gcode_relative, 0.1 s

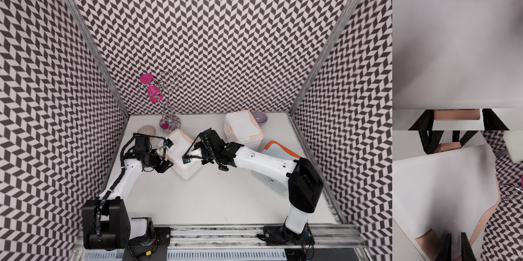R 332 93 171, 46 59 -67, 69 24 68, 9. L 307 229 125, 41 -45 -80, -71 -70 3, 58. Camera -109 62 878, 63 2 -78, 0 -100 -3

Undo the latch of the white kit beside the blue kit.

T1 G91 G1 X0.0 Y0.2 Z-0.5 A0.0 B0.0 C0.0 S10.2
T2 G91 G1 X0.0 Y0.0 Z0.0 A-0.1 B-0.2 C-0.1 S59.1
